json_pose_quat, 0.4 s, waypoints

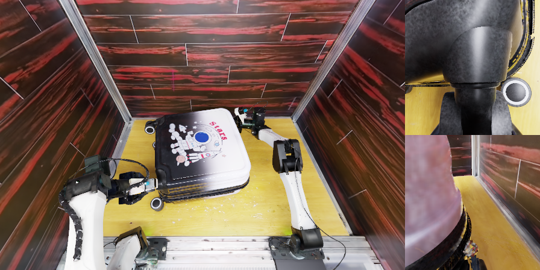R 606 -86 108, 21 97 -9, 98 -21 -3, 8. L 188 286 194, 38 -41 -83, -92 -13 -36, 52. Camera -46 58 797, 63 0 -78, 0 -100 -1
{"right": {"position": [0.606, -0.086, 0.108], "rotation": [0.433, -0.580, -0.454, -0.519], "gripper": 0.008}, "left": {"position": [0.188, 0.286, 0.194], "rotation": [0.019, 0.692, -0.660, 0.293], "gripper": 0.052}}

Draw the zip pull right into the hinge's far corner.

{"right": {"position": [0.608, -0.085, 0.104], "rotation": [0.428, -0.581, -0.455, -0.521], "gripper": 0.004}, "left": {"position": [0.188, 0.284, 0.195], "rotation": [0.024, 0.695, -0.654, 0.298], "gripper": 0.013}}
